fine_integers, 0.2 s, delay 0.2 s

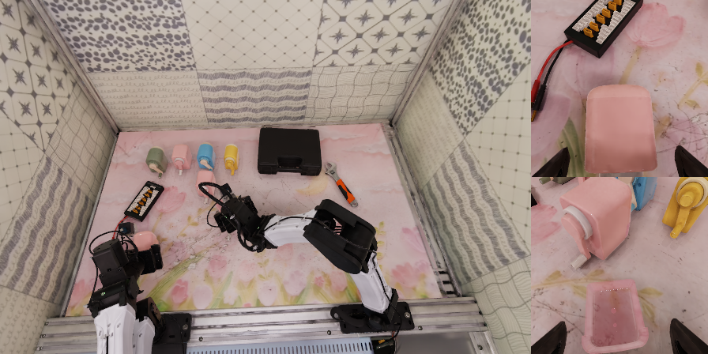R 343 102 50, 71 40 -58, 51 -86 3, 83. L 200 352 74, 68 10 -72, 15 -99 1, 83. Camera -100 9 906, 55 -3 -84, -5 -100 0
34345,10199,5004,-25131,-7140,-13072,8271,19969,35155,7404,-28645,-2201,-11496,8278

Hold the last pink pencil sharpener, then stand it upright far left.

34657,10906,2135,-24161,-7987,-12802,8277,21503,35589,5669,-28276,-2492,-11834,8288
